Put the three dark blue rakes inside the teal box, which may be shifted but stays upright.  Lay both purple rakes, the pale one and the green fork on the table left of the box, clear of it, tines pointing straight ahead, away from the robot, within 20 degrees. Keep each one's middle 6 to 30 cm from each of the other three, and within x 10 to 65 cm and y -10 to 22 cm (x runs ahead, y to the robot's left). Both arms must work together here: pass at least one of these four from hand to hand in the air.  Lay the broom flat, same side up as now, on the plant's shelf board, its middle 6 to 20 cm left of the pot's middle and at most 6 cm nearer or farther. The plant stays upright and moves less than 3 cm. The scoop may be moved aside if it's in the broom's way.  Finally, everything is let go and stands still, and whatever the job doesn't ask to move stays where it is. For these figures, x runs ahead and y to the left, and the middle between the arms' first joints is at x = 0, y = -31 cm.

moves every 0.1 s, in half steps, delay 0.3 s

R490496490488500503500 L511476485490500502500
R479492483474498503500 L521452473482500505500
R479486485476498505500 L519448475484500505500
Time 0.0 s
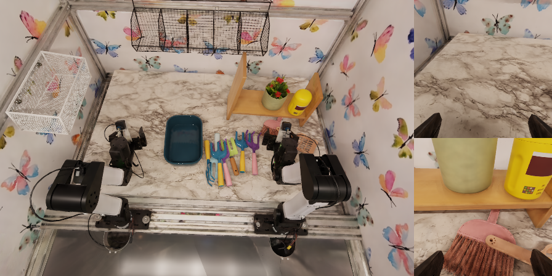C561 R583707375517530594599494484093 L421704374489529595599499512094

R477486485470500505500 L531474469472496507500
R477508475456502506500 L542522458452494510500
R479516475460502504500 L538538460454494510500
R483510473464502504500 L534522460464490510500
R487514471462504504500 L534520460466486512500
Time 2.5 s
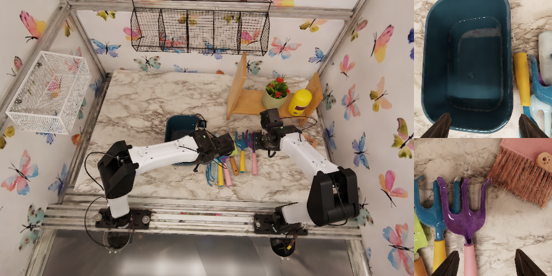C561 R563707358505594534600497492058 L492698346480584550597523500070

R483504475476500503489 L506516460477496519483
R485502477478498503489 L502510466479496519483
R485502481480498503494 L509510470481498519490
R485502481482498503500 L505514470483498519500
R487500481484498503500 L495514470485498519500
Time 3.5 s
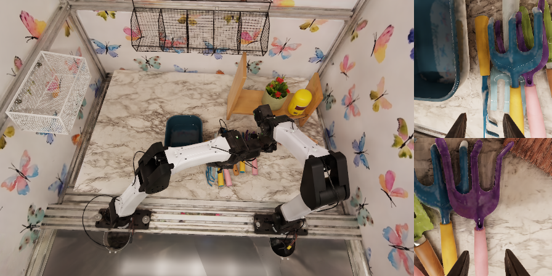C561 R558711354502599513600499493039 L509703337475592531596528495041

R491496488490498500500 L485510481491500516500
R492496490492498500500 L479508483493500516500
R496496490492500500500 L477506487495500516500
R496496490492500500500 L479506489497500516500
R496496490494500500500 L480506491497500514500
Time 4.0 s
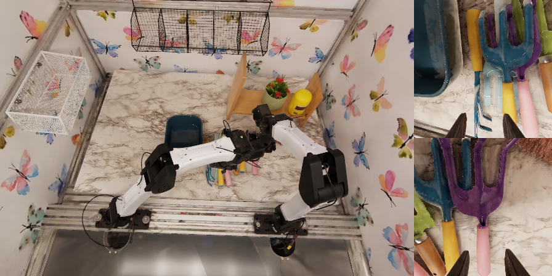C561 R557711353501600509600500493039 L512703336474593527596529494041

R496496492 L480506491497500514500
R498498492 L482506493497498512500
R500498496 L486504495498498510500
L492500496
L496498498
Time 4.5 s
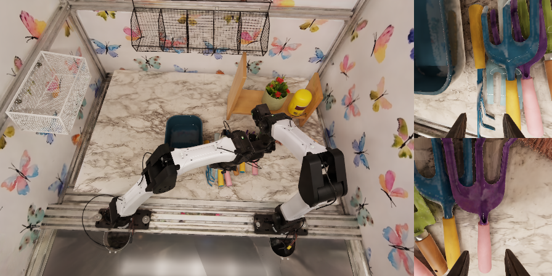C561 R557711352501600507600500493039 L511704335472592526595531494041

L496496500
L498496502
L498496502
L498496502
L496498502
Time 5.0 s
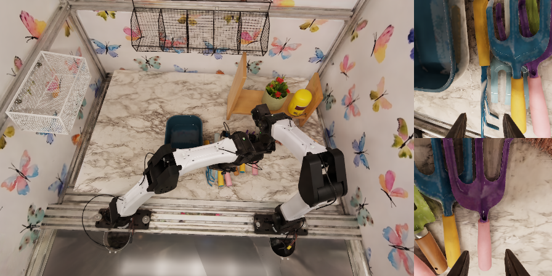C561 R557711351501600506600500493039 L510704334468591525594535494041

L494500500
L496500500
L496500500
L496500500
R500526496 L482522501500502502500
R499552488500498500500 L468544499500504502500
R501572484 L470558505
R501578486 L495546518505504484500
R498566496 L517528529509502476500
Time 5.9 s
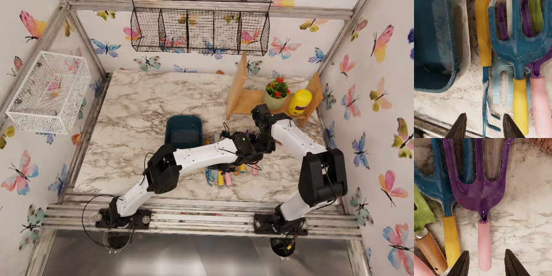C561 R557712351500600506600500493039 L507707333464590524592538494041

R496556504 L520522533509502476500
R498540504 L523512529507502478500
R498532500 L521506523507502480500
R500524494 L523496519505502480500
R502520490 L521490515505502482500
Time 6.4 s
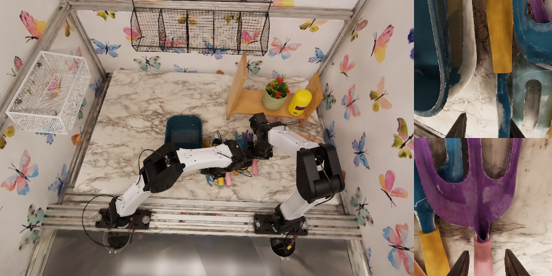C561 R557722349501600505600499493039 L501717333460588523590543493041

R501518488496498500494 L521486515505502482494
R501518486496498500494 L521484513505502482494
R501518486496498498488 L519484513505502484488
R503514486494498498488 L517484511505502486488
R502508494498498500488 L517486511503502488488
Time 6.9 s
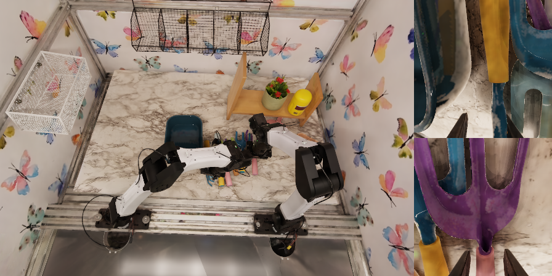C561 R557724351500600508600500493035 L501720335462589524591541493037

R500502498500498500488 L510492508502500492488
R500500498500498500489 L504500504500500496488
R500500498500500500494 L502504500500500498490
R500500498500500500494 L500502498500500500493
R500500498500500500494 L500500498500500500495
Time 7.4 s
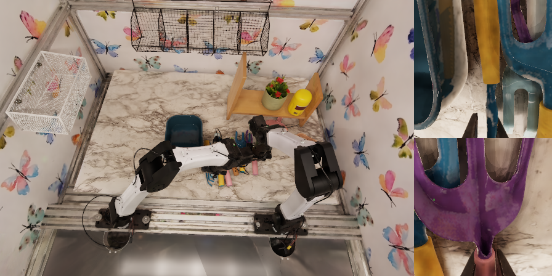C561 R557726350500600506600500494020 L503718336468591526593535493017

R500500498500500500504 L500500498500500500495
L500500498500500500495
R500482498 L500484498500500500504
R500466498 L500468498
R500426500 L500432498
R500388504 L502398498500500496500
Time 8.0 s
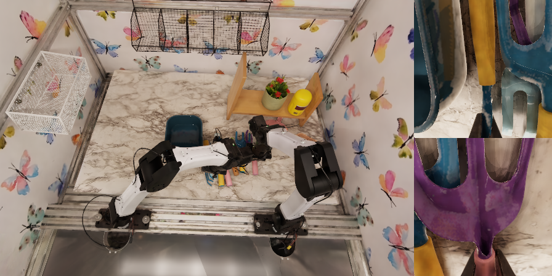C561 R557726350500600506600500494020 L503718336468591526593535493008

R498356510 L502372498499500484500
R498346506 L496364494497500474500
R502392490 L490404492495500482500
R505440480492500498500 L492448494494500490500
R507476478492500496500 L496490496494500500500
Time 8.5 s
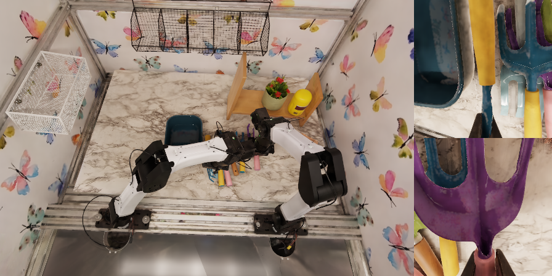C561 R556712352500600508600501494020 L505705337474592528595529493008

R503482486494500498500 L500508494492500504500
R502482496 L502508496494500502500
R500480500 L502508498
R500482504 L504508500
R498484506 L504508502
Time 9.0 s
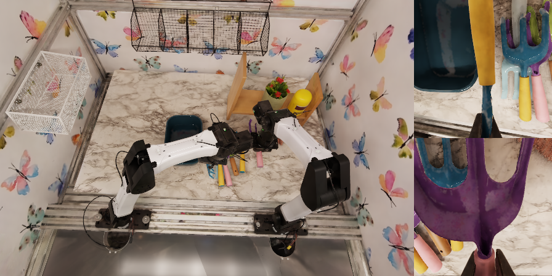C561 R557704350500600505600500495020 L503694336480594527597522493008

R500490504 L504508502
R500494502 L502506500
R500496502
R500496502
hold
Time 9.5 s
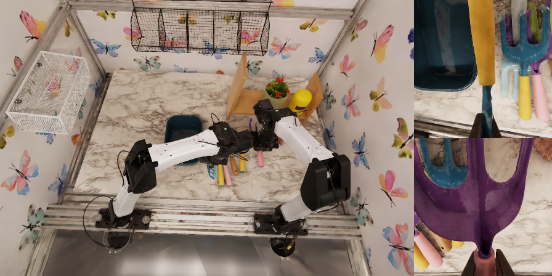C561 R557702349500600505600500495020 L504695336480595525597523493008

hold
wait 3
L479498521499502488500
L460498544497506474500
L454494550499506470500
L461478560500508458500
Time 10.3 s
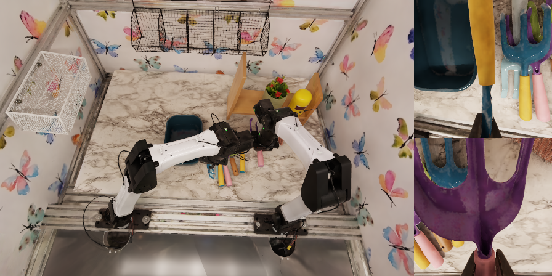C561 R557701350500600506600500495020 L504696336480595525597523492008

L475476559504512450500
L490486538502514460500
L503490526503512470500
L502488534504514466500
L484492545502514460500
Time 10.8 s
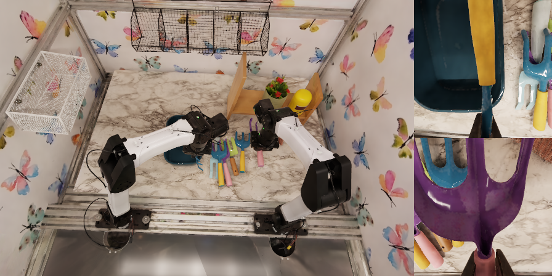C561 R557701350500600506600500495020 L491696346493598520599508493008

L478486541502510464500
L488478541506510466500
L505480528507514470500
L511486516505514474500
L505488516505510478500
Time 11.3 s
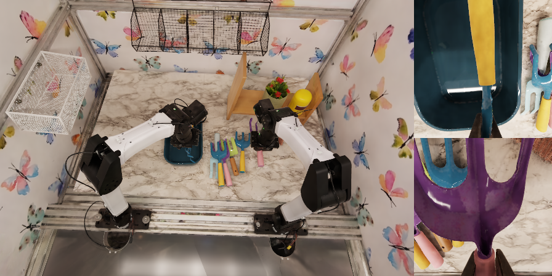C561 R557701350500600506600500495020 L483697354508598518599493492008

L503492518507508478500
L501496518507508478500
L501516520509506478500
L503534518509506480500
L511548514509506482500
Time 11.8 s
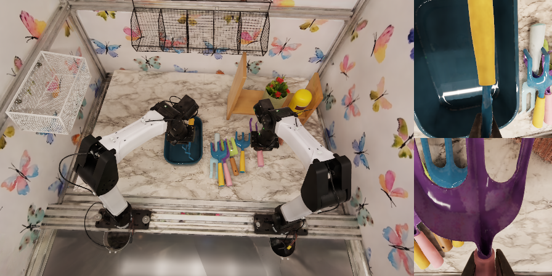C561 R557701350500600506600500495020 L482698356518597515598484488008

L517548515511506483500
L523542519513506485500
L521526519513504487500
L517528513510504490500
L515528511508504492500
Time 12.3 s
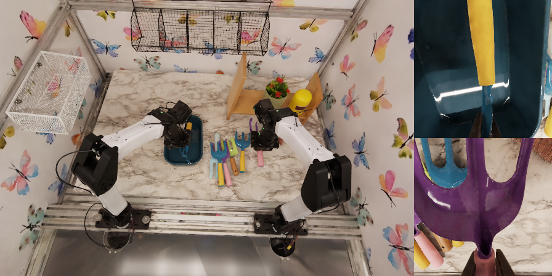C561 R557701350500600506600500495020 L479707357522596514597479487008

L515530511508504492500
L512530509506502494500
L512524509506502492500
L512522509506502492500
L510524506506502494500
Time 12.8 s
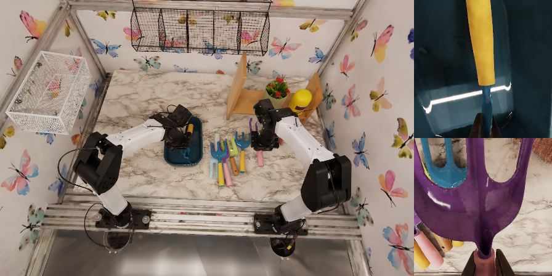C561 R557701350500600506600500495020 L480712358524596516596478486008

L508526504504502496500
L506526502
L504524498500502496540
L502522496500502498540
L502516496500502498540
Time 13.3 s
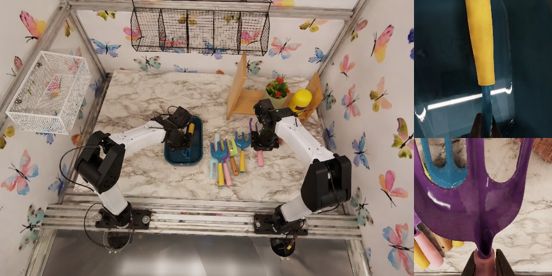C561 R557701350500600506600500495020 L481715359526595519596476485008

L504510500502502496518
L506508500502502496510
L506508500
L504506502
L504502502
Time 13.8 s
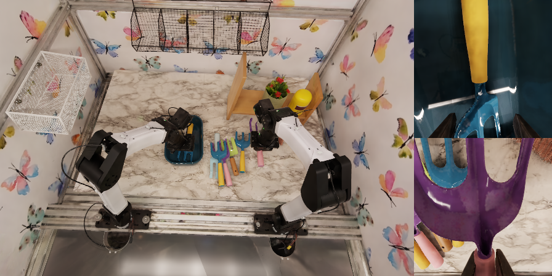C561 R557701350500600506600500495020 L481717359526595518596477485063

L504500502
hold
hold
hold
hold
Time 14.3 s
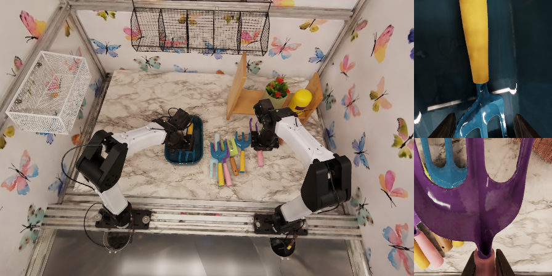C561 R557701350500600506600500495020 L481718359527595519596476485064

hold
R480500507500504500500 L500484498
R460498512 L500468498
R445498516500506500500 L502438496502500500500
R445508512496508498500 L506408500506498498500
R460514506494510498500 L508402502508498496500
R462514506492512496500 L512406493516496493500
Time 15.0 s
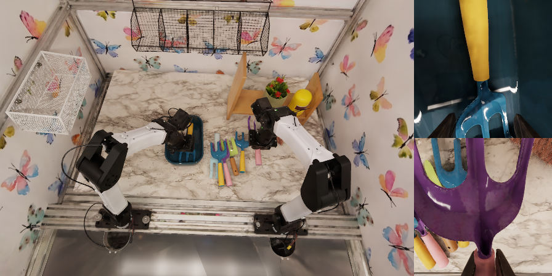C561 R555700351499600508600501494020 L481718358527595518596476485064

R456510508494512496500 L517424481520494495500
R445510512494512496500 L517444475520494495500
R444512510494512494500 L511460479518492497500
R446514508494512494500 L504474492518490497500
R450512510494512492500 L506476498518490497500
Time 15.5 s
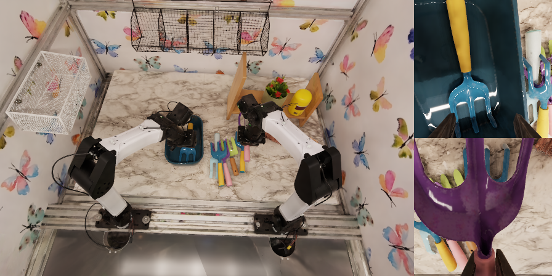C561 R544699354498600509600503491020 L484706358530593522595474483064

R450512510494512492500 L522468489530488493500
R450512510494512492500 L535458480544486488500
R450516508494514492500 L541452476549486486500
R452516508494512490500 L541448486549482482500
R452516508494512490500 L528452507541480484500
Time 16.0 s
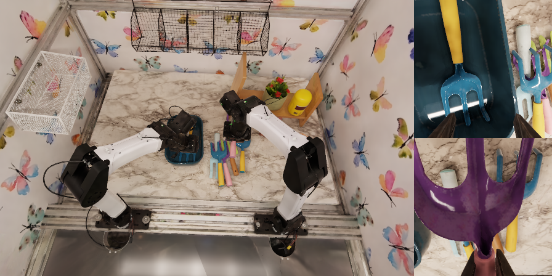C561 R530698358497600509599504487020 L486704353530591529595474482064

R452516508494512490500 L515458517531480487500
R452518508494512490500 L517458511531482487500
R452518508491512488500 L524456497537482484500
R472520501491510488500 L533454482543484482494
R494522494491508488500 L533450486545482480494
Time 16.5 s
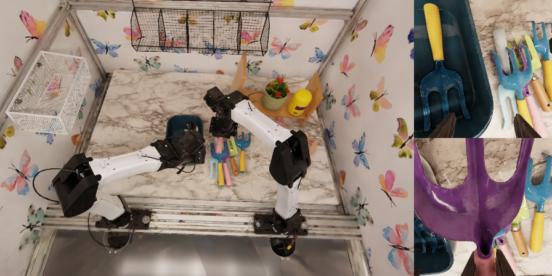C561 R517697362496600509598505481020 L494701346533581548594474478064

R513524487491506488500 L528448497543480480500
R516522489493502488500 L516448509533480480500
R512522493496502490500 L512452509529482483494
R512522493496502490500 L508458508525484485494
R512522493496500490500 L510464500523486487494
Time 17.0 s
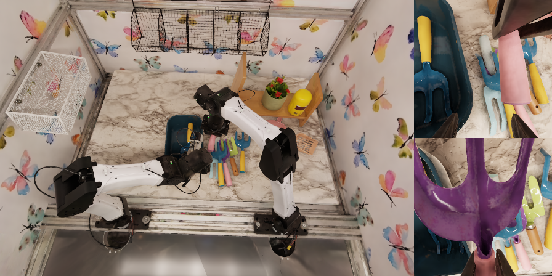C561 R510697363497600508597505477020 L499700340535570562593475475058

R510522494496500492500 L510468500524488489500
R506518494496500494500 L508470500522486489500
R502510496 L508474500522488489500
L508476500520488491500
L502478502516488491500
